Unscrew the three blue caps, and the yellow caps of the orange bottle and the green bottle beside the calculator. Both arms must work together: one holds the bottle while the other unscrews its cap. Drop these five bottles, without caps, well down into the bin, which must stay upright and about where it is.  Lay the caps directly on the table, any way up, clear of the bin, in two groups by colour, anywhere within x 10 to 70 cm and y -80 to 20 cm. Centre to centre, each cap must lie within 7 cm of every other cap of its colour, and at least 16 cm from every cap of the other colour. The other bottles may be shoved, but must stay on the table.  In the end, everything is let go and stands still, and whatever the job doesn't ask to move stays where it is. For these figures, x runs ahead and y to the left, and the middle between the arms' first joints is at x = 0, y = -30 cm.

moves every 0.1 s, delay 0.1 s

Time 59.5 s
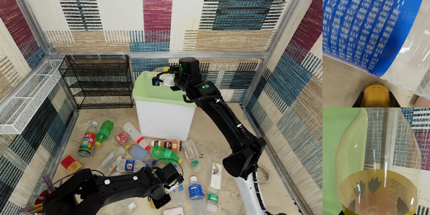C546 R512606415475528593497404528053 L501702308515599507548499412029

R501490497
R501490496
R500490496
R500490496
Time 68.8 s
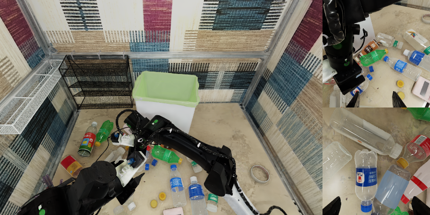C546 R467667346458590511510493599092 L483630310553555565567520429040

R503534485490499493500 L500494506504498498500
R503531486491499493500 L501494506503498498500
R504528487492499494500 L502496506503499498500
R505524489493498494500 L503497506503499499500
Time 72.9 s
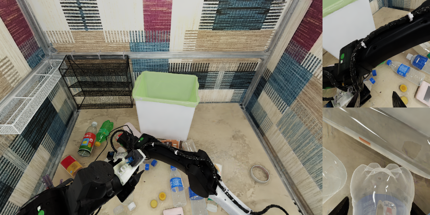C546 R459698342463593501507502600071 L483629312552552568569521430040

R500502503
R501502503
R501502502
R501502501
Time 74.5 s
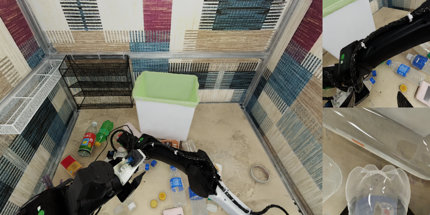C546 R458698343463593503508500600051 L483629312552552568569521430053

R501500499500500500460
R506488499
R511477499
R517464498499501499490
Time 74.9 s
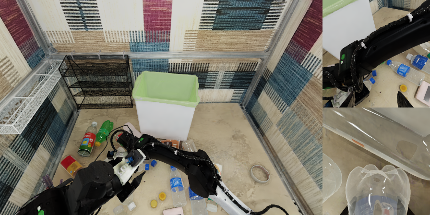C546 R459698342463593503508500600051 L483629312552552568569521430053

R522451498498503500490
R518449499499503501490
R518443501499508503490
R518443502498513504490
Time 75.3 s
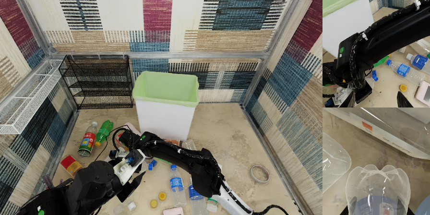C546 R464692341467594501510503599051 L483629312552552568569521430053

R519450500495519504490
R519456500494523504490
R518461501493526505490
R518464502493528505490
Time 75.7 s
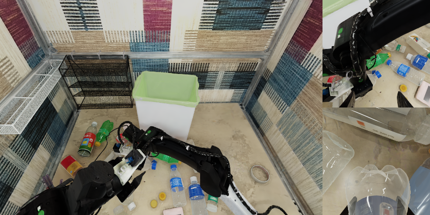C546 R470684340467595501529509595051 L483629312552552568569521430053

R516463504494529506490
R514461505495530507490
R514461505495530508490
R514462505495530508490
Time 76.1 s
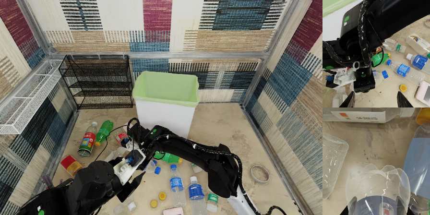C546 R475681338468595501553517583051 L483629312552552568569521430053

R515463505495530508490 L501501501502502503500
R515464505495530508490 L503501502504504506500
R516466504495530508490 L505503504508508510500
R516466504496530508490 L507503506511510513500
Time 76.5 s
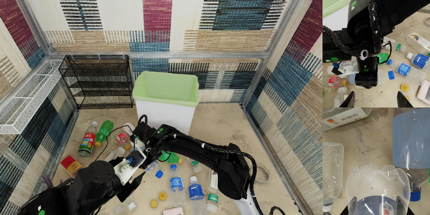C546 R482677337467594501575525561051 L483630312551553567564528429053

R516467507496530508490 L508503508514512516500
R515467509496530508490 L510500509516514517500
R515468513496530508490 L511499510517515517500
R516470514496530508490 L511499509517516517500
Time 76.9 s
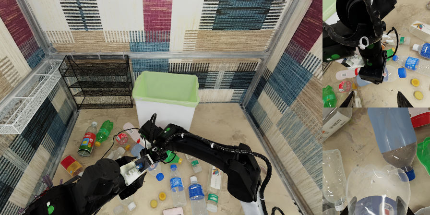C546 R486675337466594503587530539051 L484632315549554568551545427053

R517470515496530508490 L511499509518517517500
R518470515496530508490 L512499509518517518500
R518469515496529508490 L512499509518517518500
R518470514496529508490 L512499508518517517500
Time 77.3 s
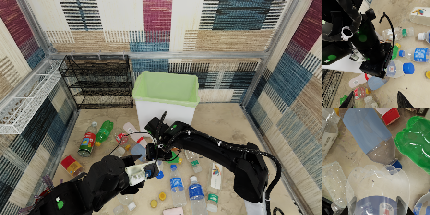C546 R491672340465594505593534511051 L486634317549554568529564429053

R518471513496529507490 L511499508518517517500
R519472512496529507490 L511498508518517517500
R519472512496529507490 L511497509518517517500
R521473511495529507490 L511499509518517517500
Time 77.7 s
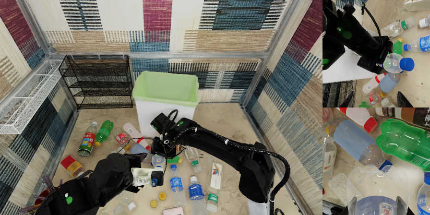C546 R495670343464593507591537483051 L488636320548554569504577437053

R522473511496530507490 L511500509518517517500
R522474510495529507490 L511499508518517517500
R522474509495529507490 L511498508518517517500
R521475509496529507490 L510498508517516517500
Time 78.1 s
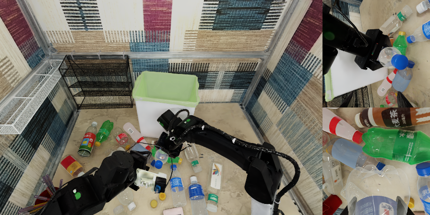C546 R500667346463592510581538456051 L490639322548554569479584449053

R517478505498521506490 L508498506513512512500
R516478504498520505490 L508498505513512511500
R514478505499518505490 L507497505512512510500
R514478506500517505490 L507498505511511509500
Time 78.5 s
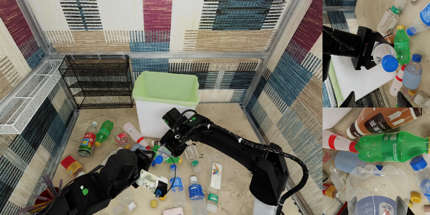C546 R504666347462592512570537438051 L491641324548554570461584462053

R515478505500516505490 L508499506512512510500
R513478505500515504490 L509500505513513512500
R511479504501512504490 L508499505511511510500
R509480503502509503490 L507498505511510509500
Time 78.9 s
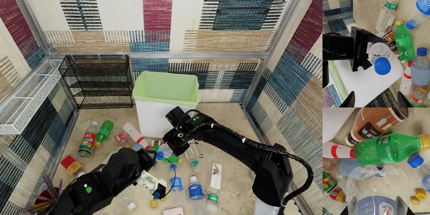C546 R506665349462592513560535428051 L492642326548553570447581474053

R508480502503506503490 L507498505510510508500
R507480502504504502490 L506498504509509507500
R507481502504503502490 L506498503507507505500
R506481502504503502490 L505497501505505502500
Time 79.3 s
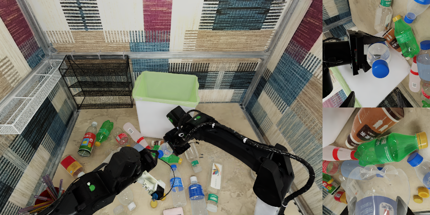C546 R506664349462591514557535426051 L492643328548552570439577484053

R506481502504502502490 L505497500503503500500
R506484502504502501490 L504496500502503499500
R504490501 L504496500
R502498501 L504496500
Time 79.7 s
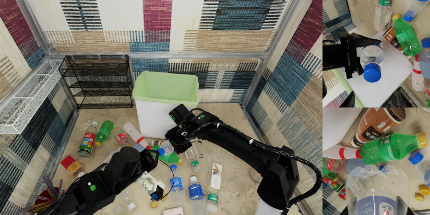C546 R508659349460590518555539426051 L493643328549552570437577487053

L504497500
L502498500
hold
hold
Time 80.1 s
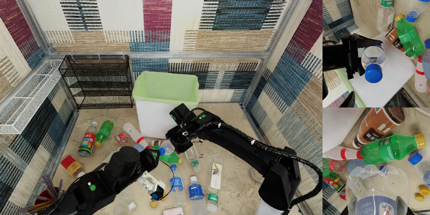C546 R508659349461590518555539426051 L493642328551550570438578489053

hold
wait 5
L505503507
L509506512
L512507516
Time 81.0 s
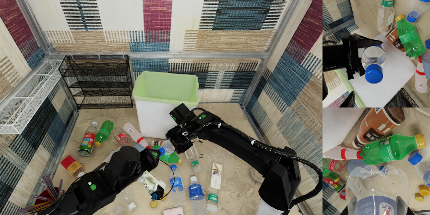C546 R508659349461590518555539426051 L494643329550551570438577488053

L512503514
L510499511
L509496509
L508496508
